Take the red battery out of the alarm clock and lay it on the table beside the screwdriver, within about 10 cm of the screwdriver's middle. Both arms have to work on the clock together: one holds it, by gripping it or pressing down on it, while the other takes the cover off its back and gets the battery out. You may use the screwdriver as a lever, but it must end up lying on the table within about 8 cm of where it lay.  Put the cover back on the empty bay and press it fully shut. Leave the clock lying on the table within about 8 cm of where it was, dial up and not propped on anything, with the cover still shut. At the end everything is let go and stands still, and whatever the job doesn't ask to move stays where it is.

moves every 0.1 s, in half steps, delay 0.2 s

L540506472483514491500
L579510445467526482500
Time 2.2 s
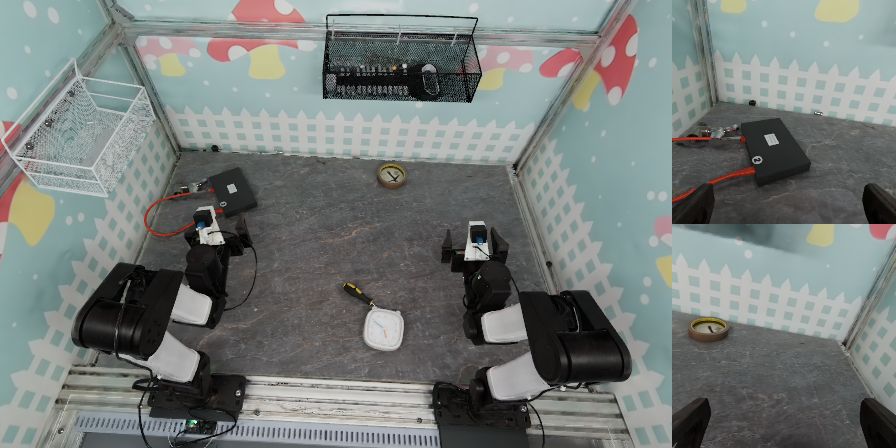C555 R585680371512507599597477489094 L433680380493507600599491508094

L610514420453536477500
L617540411439536477500
L613578410421534484500
L611588410413530491500
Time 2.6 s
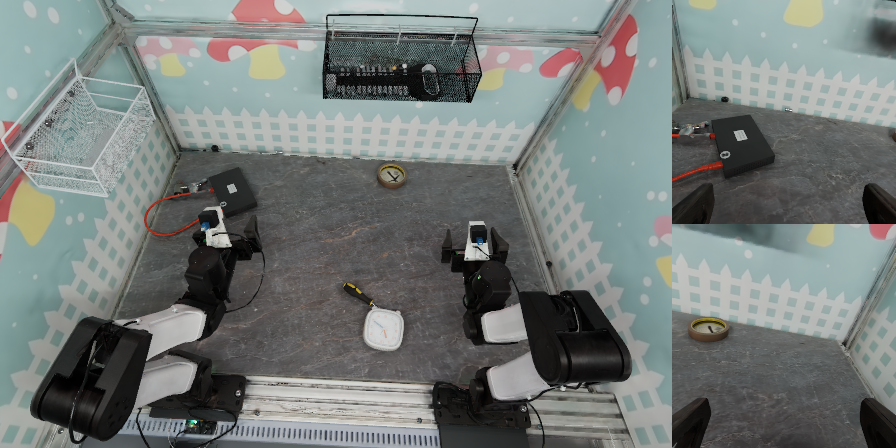C555 R585680371512507599597477489094 L448673370511514598598481491094

L605578404416524497500
L599564402420520500500
L595554401424514506500
L589548403429510512500
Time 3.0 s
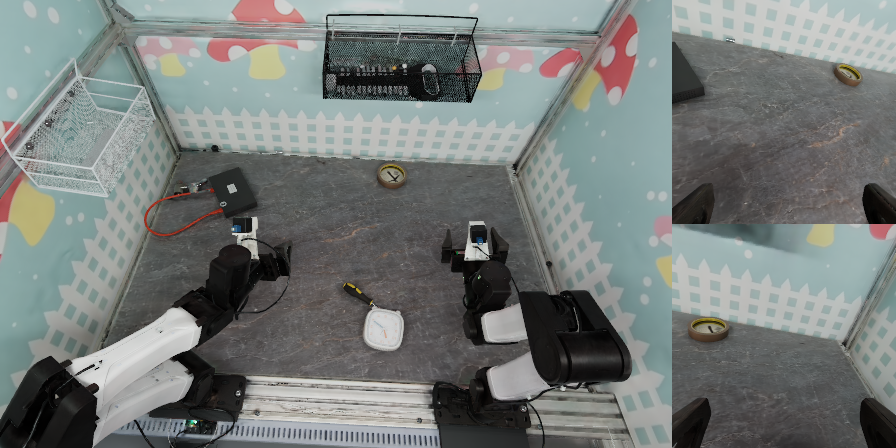C555 R585680371512507599597477489094 L471681356534547581593470478094

L589542403433506516500
L585534407439504519500
L585528409443500525500
L585526409447500527500
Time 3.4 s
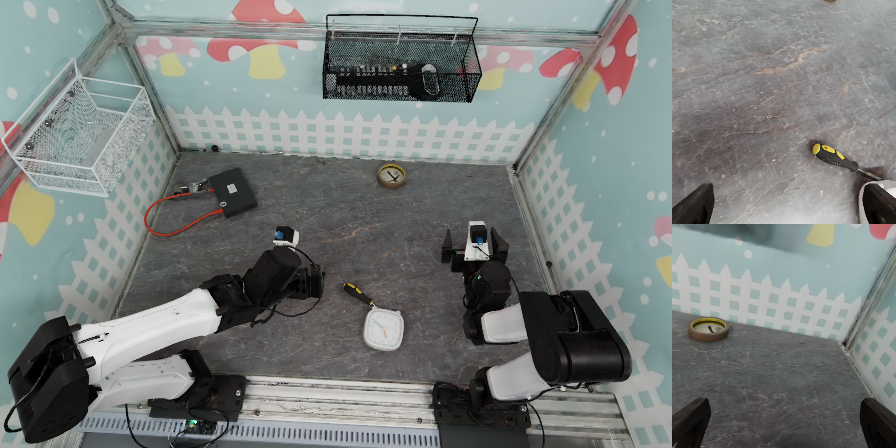C555 R585680371512507599597477489094 L490686341539573556592468477094

L587524407450498533500
L585524407454498537500
L585522405458498540500
L579522405462498544500
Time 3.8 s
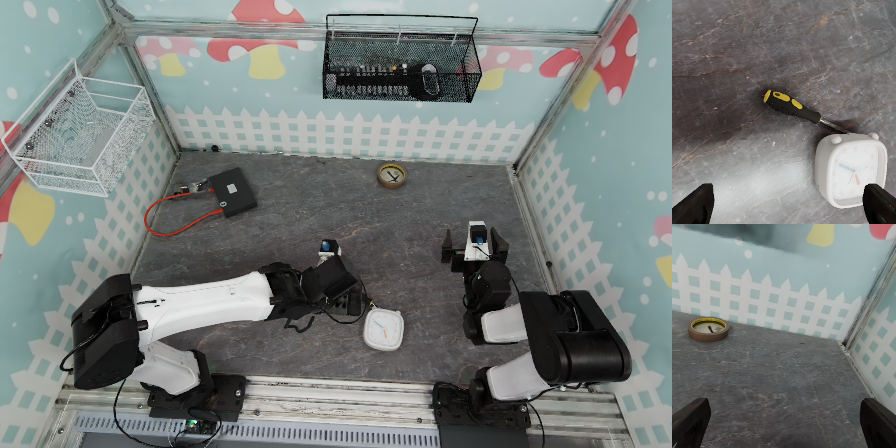C555 R585680371512507599597477489094 L510689328531588535595475479094

L565524410469498548500
L553526417473498550500
L519534439480496541500
L492540458486494535500
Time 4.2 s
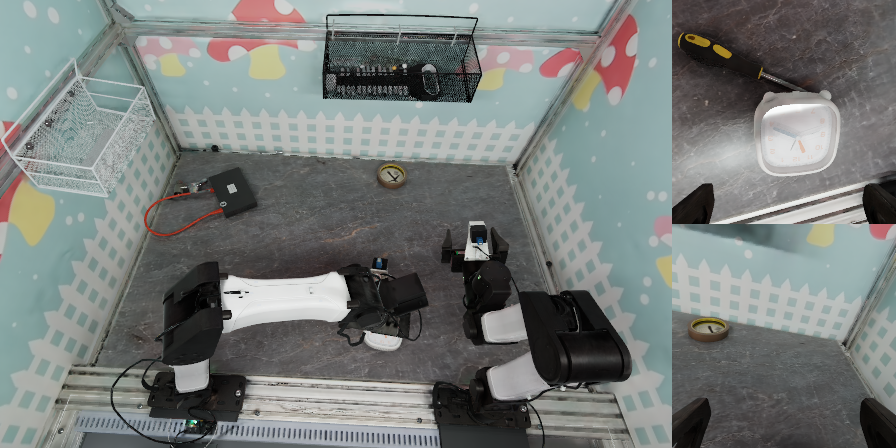C555 R585680371512507599597477489094 L530691315517597520597488478094

L467530476491494527500
L471514490495494518500
L480504495497496512500
L484502497499496510500
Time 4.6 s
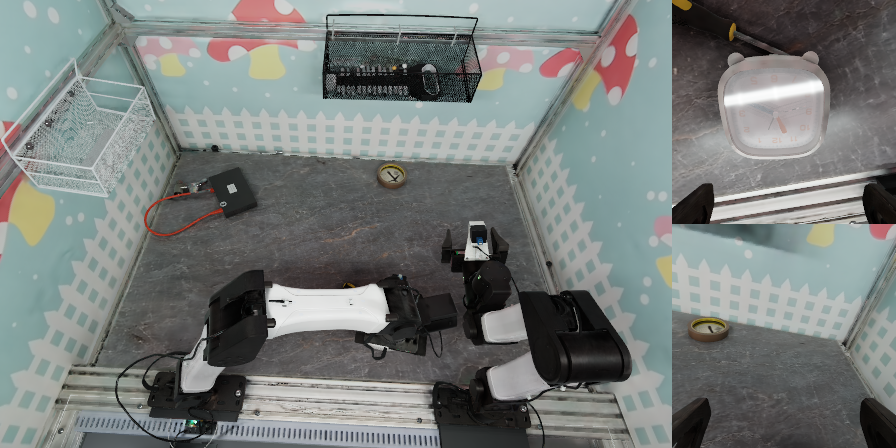C555 R585680371512507599597477489094 L532696310507599516598496479094

L486502497499498510500
L486502497499498510500
L488504499498498508500
L490506499498498506500
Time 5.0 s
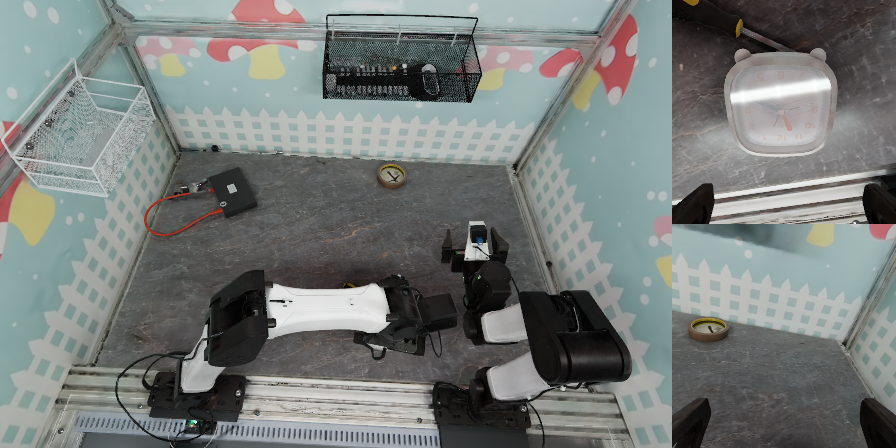C555 R585680371512507599597477489094 L531695310505599515598498480094

L492504500
hold
hold
hold
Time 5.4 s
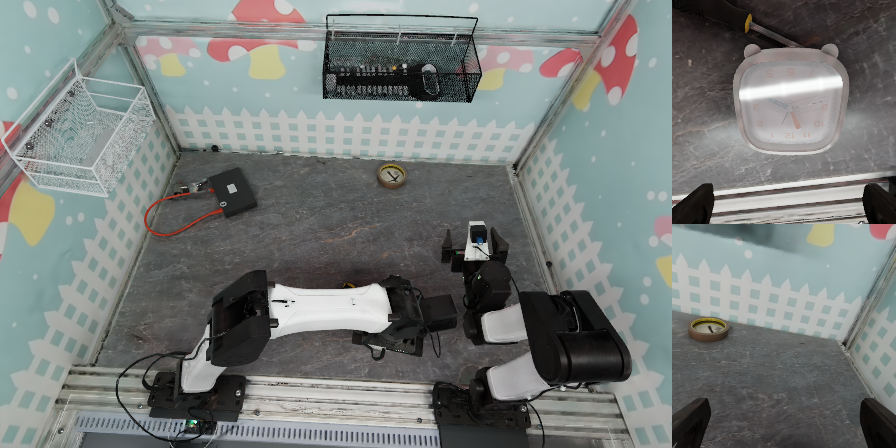C555 R585680371512507599597477489094 L529696309502599515598501480094

hold
L504516506
L509534514502502498500
L511548519
L507558526
L508556532
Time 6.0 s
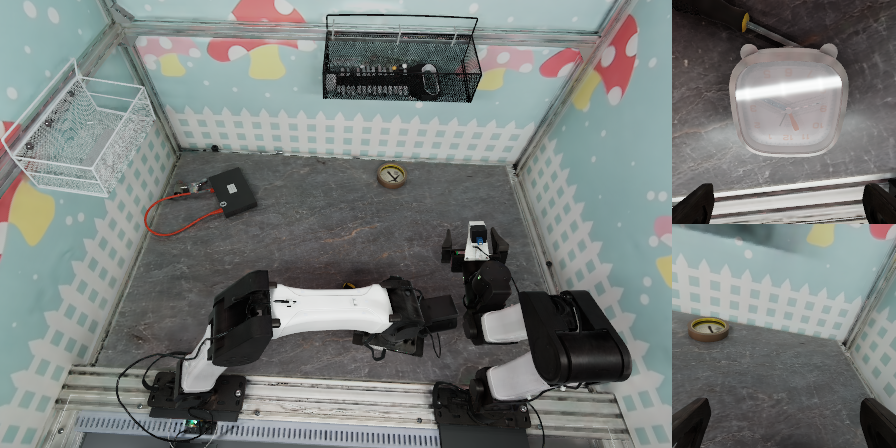C555 R585680371512507599597477489094 L530699310503599515598500480094

L510546532
L509532526502504496500
L507524524502506496500
L505520522
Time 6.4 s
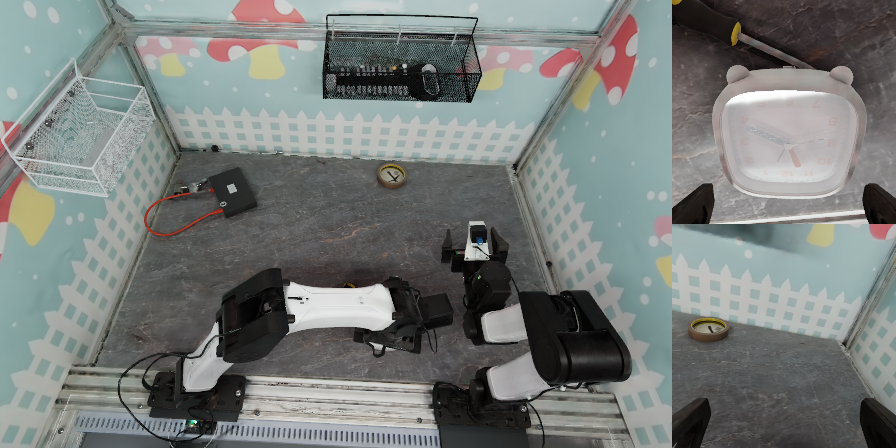C555 R585680371512507599597477489094 L531705314502599515598501481094

L503520522
L501522520
L501522518
L501520516
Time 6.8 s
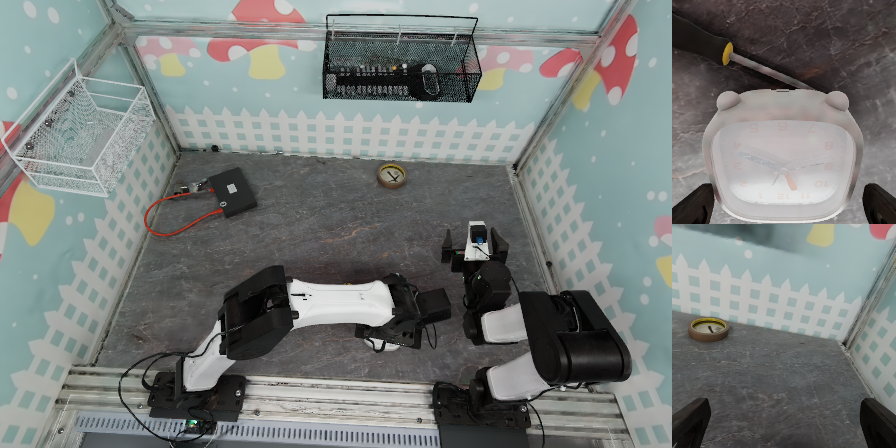C555 R585680371512507599597477489094 L532707317504599515598499480094

L501522516
L503520516
L505518512
L502512508
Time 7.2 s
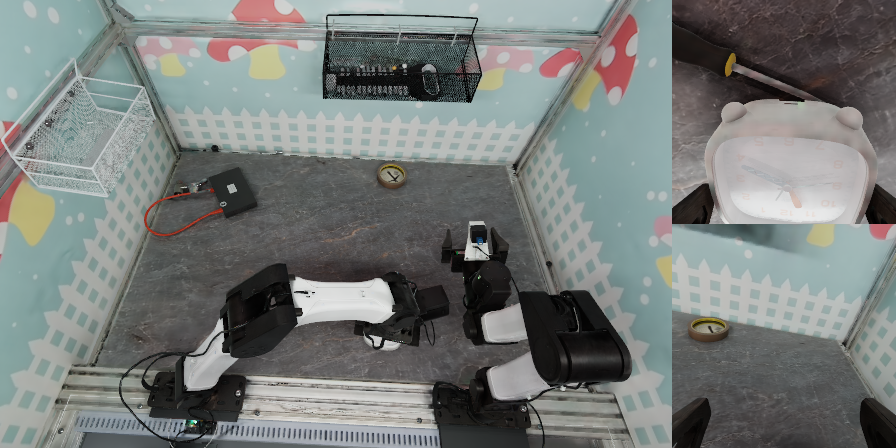C555 R585680371512507599597477489094 L532709318503599515598500480094

L500508506
L500506506
L500506506
L498506504
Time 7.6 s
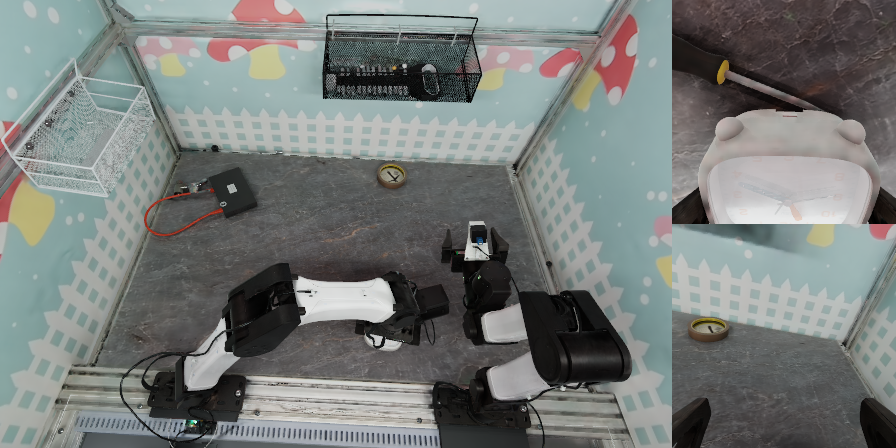C555 R585680371512507599597477489094 L532710319503599515598500479094

L496506502
L496504500
hold
hold
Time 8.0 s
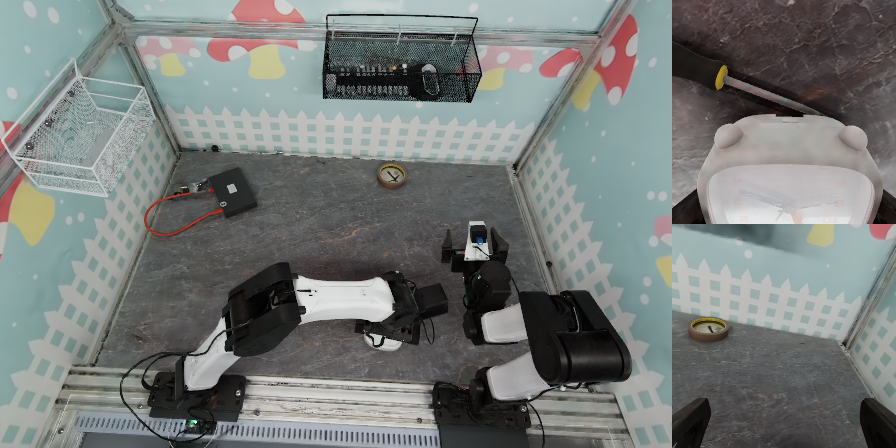C555 R585680371512507599597477489094 L532711319504599515598500478094

hold
L500498500500498500460
L500498500500498500460
L500498500500498500460
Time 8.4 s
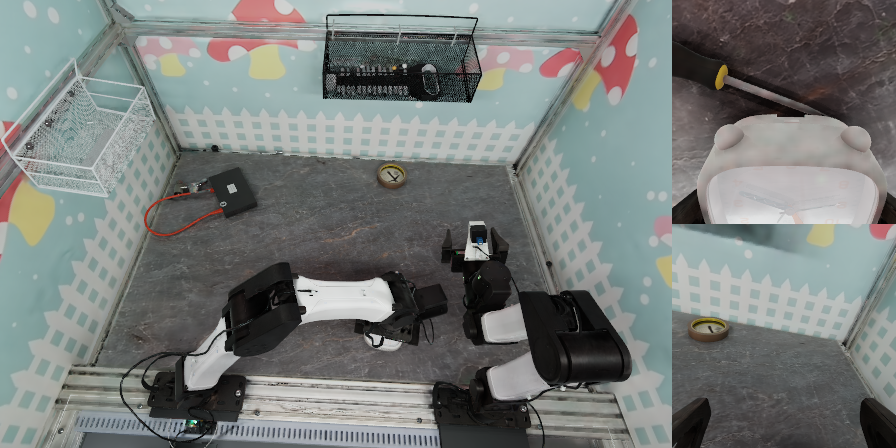C555 R585680371512507599597477489094 L532711319504599515598500478093

L500498500500498500460
L500498500500500500460
L498468500500498498490
L496438500498496496490
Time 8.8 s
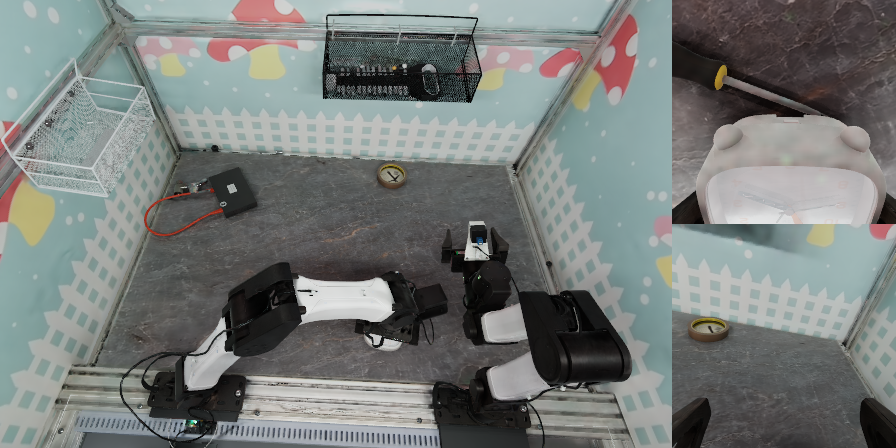C555 R585680371512507599597477489094 L532711319504599515598500478092

L486420499491486482490
L480404501488476469490
L470398502483464449490
L468404500481458439490
R463512486476486499463 L472416498478458429490
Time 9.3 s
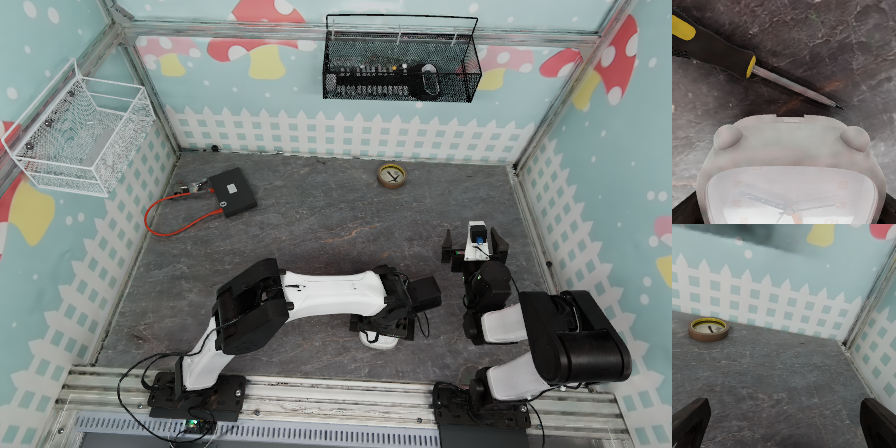C555 R585680371512507599597477489094 L528705319506599510599495485092

R428524470452474497463 L484422497478458425490
R399532458434464494479 L490420499479462419490
R389554456417460491500 L496410502481464415490
R393596450401460484500 L494404504485468409490
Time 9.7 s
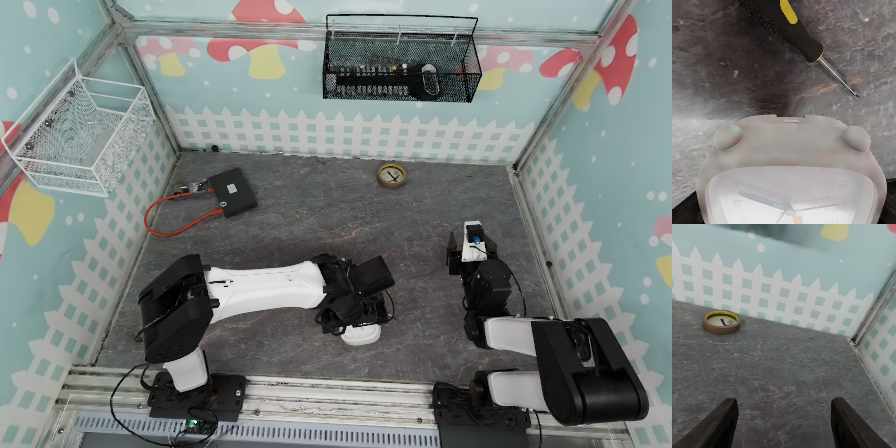C555 R577675368503514599597476501057 L514697319532595503594468513092

R396616436393460478500 L492398504487470407490
R398606426396460474500 L486392505491476404490
R400588424400460472500 L484384505497480402490
R403576421406462467500 L476374505502488400490
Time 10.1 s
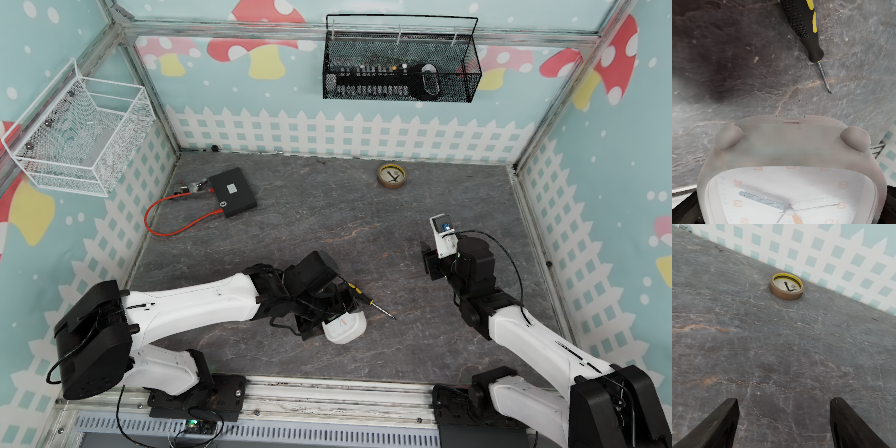C555 R558683364484554583591476533056 L504690319562578506572440535092

R407566419410462465500 L470366504508494399490
R409560415414464463500 L458356502518504401490
R411552415416466461500 L446348495529512404490
R417548415420468458500 L435346488539522414490
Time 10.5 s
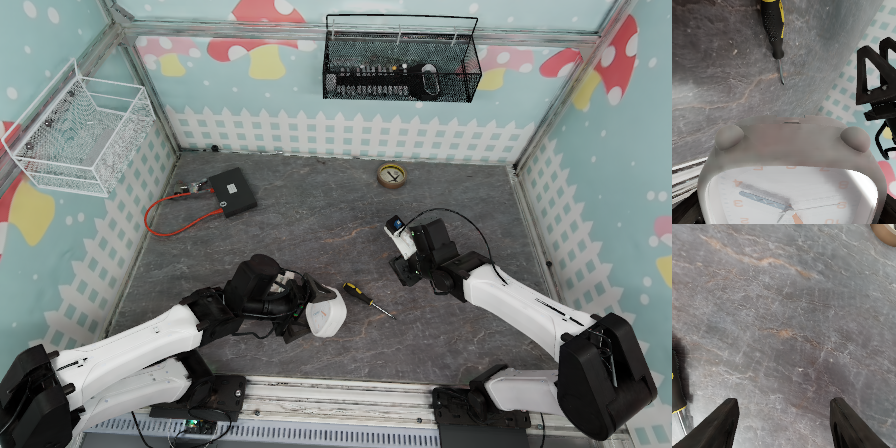C555 R539692356481585548577483561056 L494680321587547516536418545092

R425542416423470456500 L431350476546532427490
R452540425438476461500 L444368465545536447490
R472538431450482469500 L455392456540538466490
R501536446465492478500 L479422449533536480490
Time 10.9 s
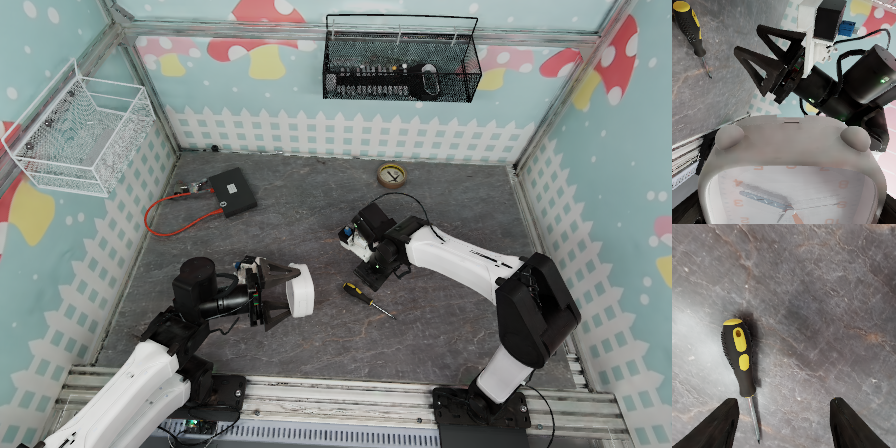C555 R523699350490598518563492577056 L482666325596515524505407535092

R510534461477496485500 L495444452527530488490
R511520473485498491500 L504458462526522493490
R507510480490498493500 L504462472524516495490
R507508480490498495500 L503466478524512495490
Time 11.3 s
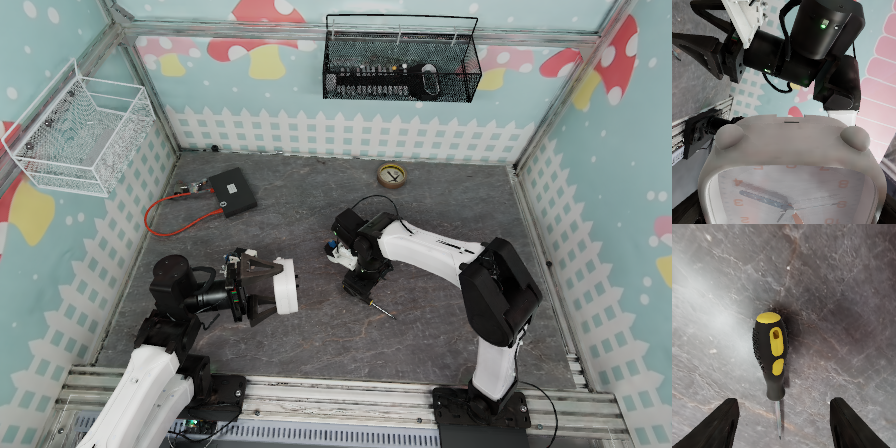C555 R521704345498600504559498581056 L478658322599504515499404530092

R507508482490498495500 L503468482522508495490
R507508482490498493500 L501472486520506497490
R507508482490498493500 L502480492514504497490
R507506484492498494500 L502488498508502500490
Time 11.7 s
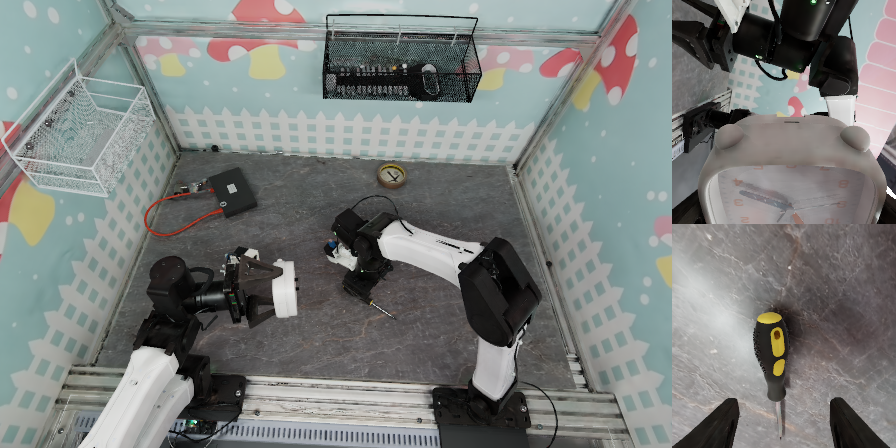C555 R521705345498600503559498581056 L478656320599501511498403524092

R503500490 L500492500
R500494496 L500494502
R498494498 L500496504
R498494500 L500496504
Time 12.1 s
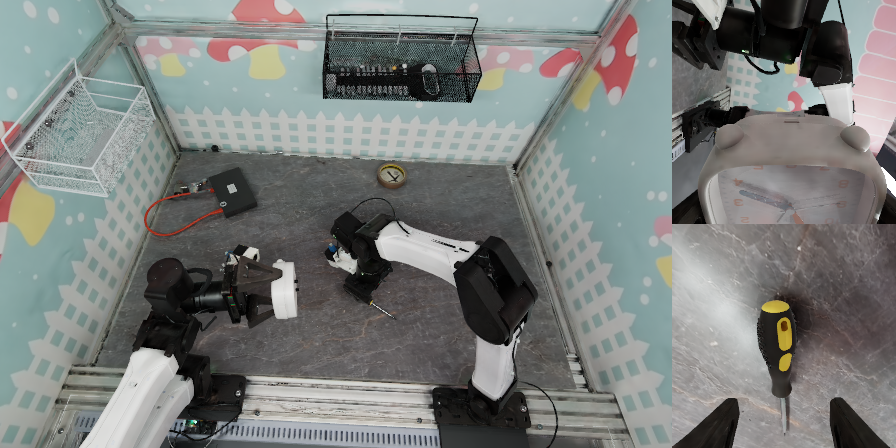C555 R522706343501600499559500581056 L478655319600500509498402520092

R496496502
R498496504 L500502504
R498496504 L500504504
R498496504 L500504504
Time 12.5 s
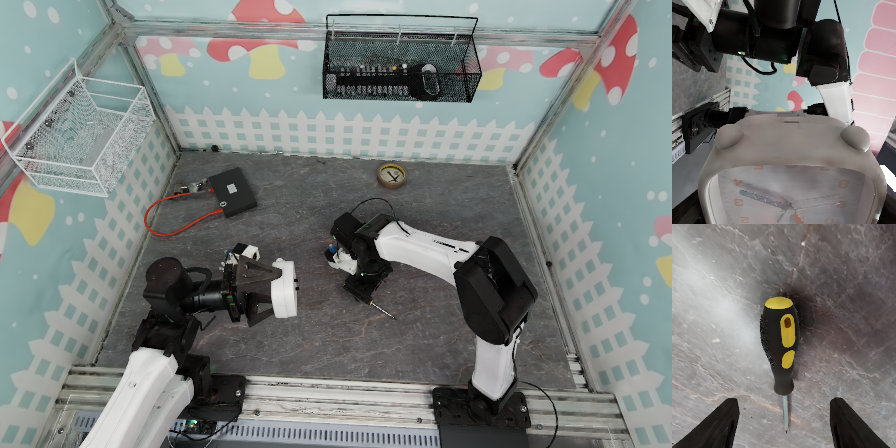C555 R522706342501600499559500581056 L478653319600500509498402518092

R498496504
R498498502
hold
hold
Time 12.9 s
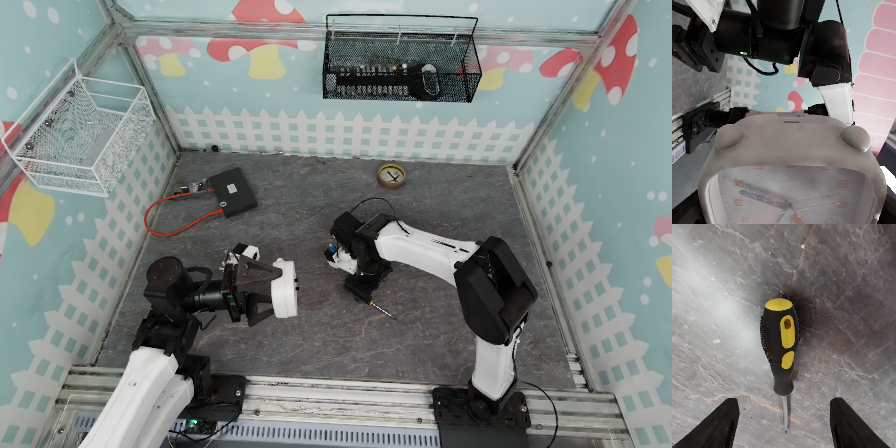C555 R522706343501600499558500581056 L478654319600500509498402519092

hold
R498516500502498500500
R494528500502496500500
R496532500
R500540496500494498500
R504546496
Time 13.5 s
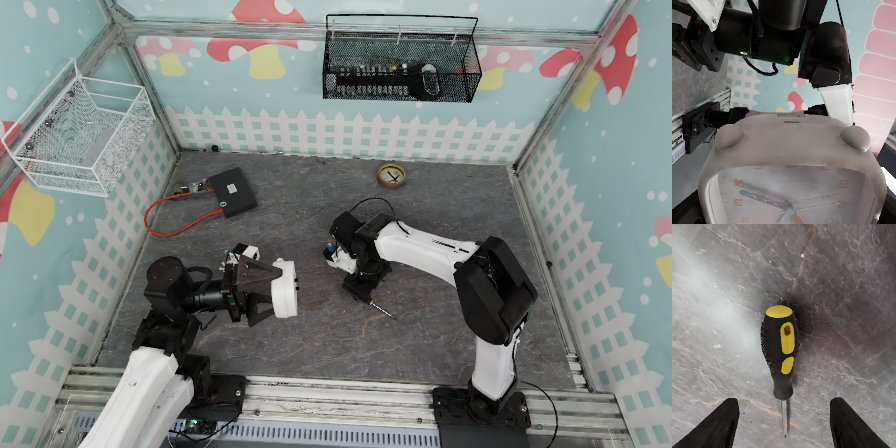C555 R520706343499600501557500582056 L478654319600500509498402520092

R504548494498496496500
R504542494
R504538494
R506538494
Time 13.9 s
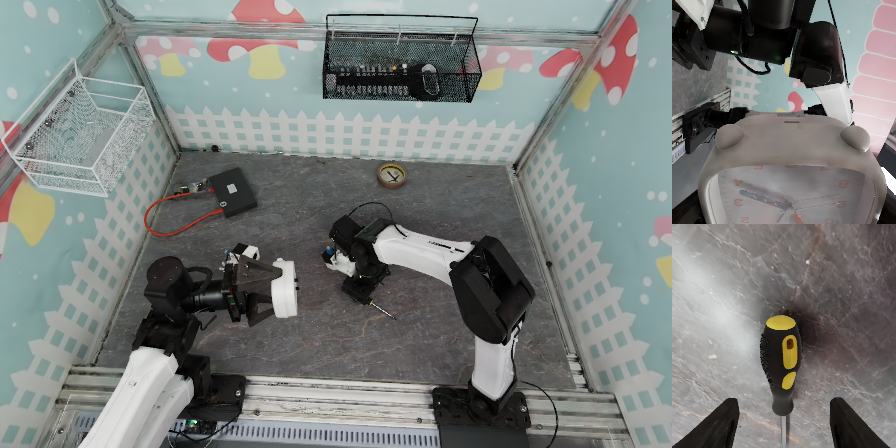C555 R520709343499600501556500583056 L478654319600500510498402520092

R508542494
R508544492496498494500
R508536494496498494500
R508530494
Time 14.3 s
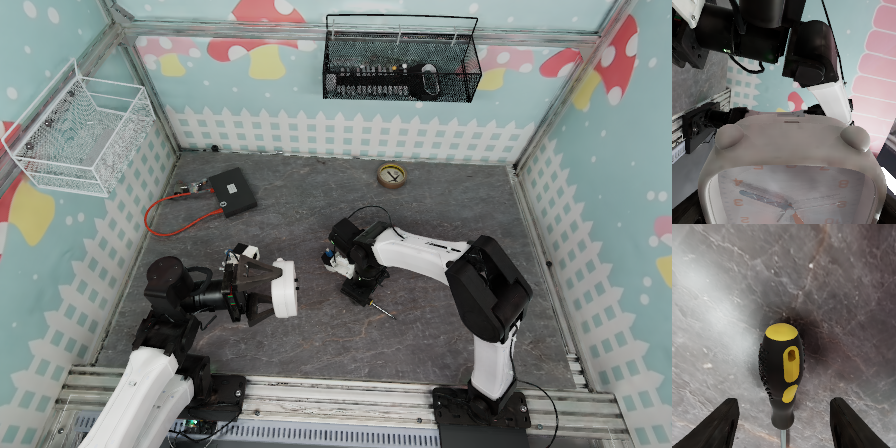C555 R520712344499600501556499583056 L478654319600500510498402520092

R508524492
R508522492
R510522491
R510522491
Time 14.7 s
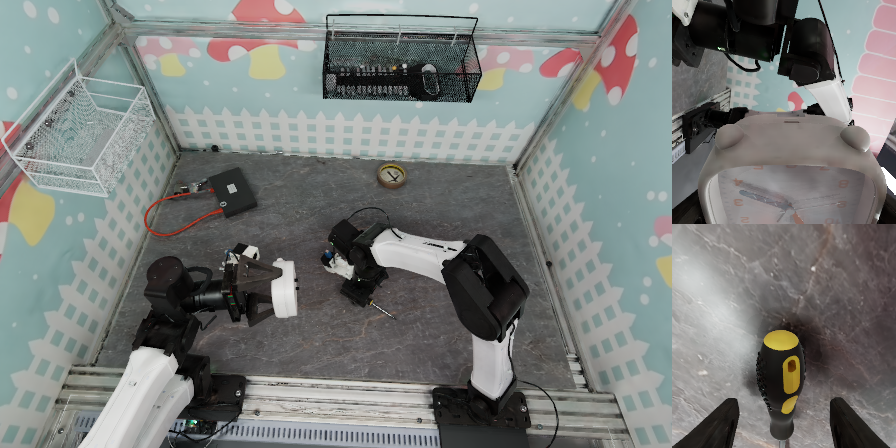C555 R519713344499600502555499583056 L478654319600500510498402520092

R510520491
R506514494
R502506498
hold
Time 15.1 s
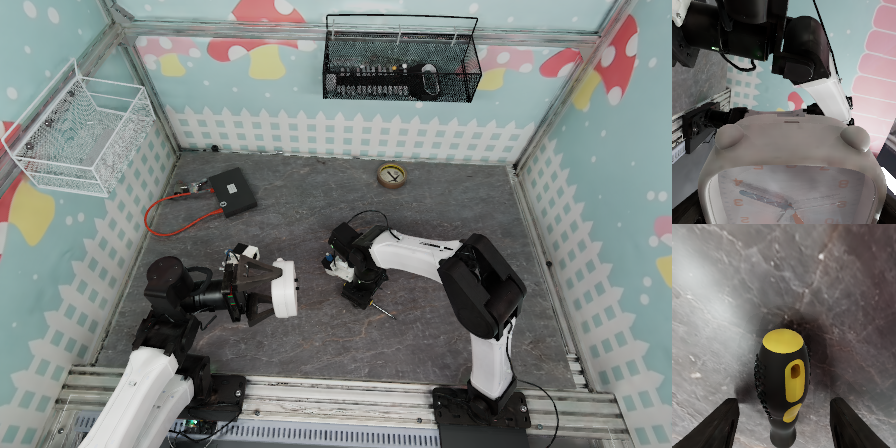C555 R520716343501600500555500583056 L478654319600500510498402520092

R500500500500502500495
R502500500500502500495
R502500500500502500490
R502500500500502500490
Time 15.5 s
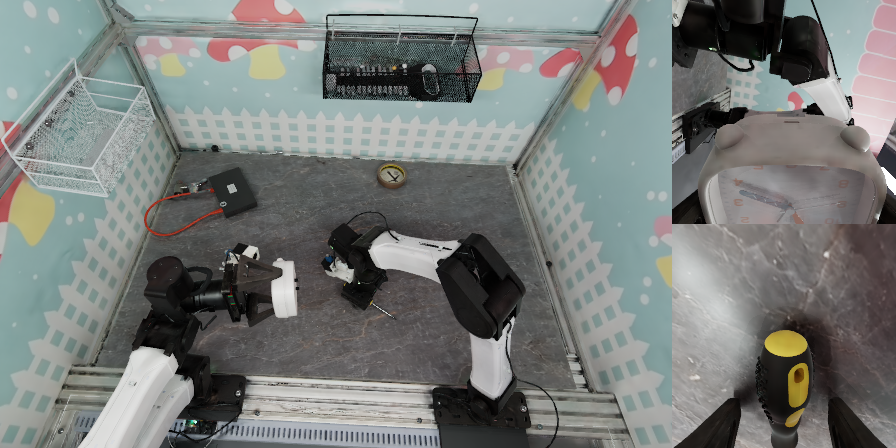C555 R520716343501600500555500584053 L478654319600500510498402520092

R500498500500502500490
R500498500500502500490
R500498500500500500490
R500498500500500500490
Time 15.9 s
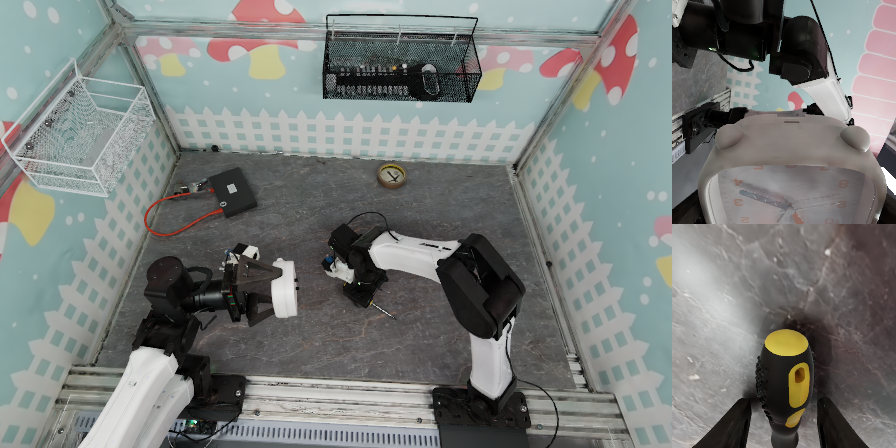C555 R520716342501600499555500584037 L478654319600500510498402520092

R500498500500500502490
R500498500500500500490
R500498502500500500490
R500498502502500500490
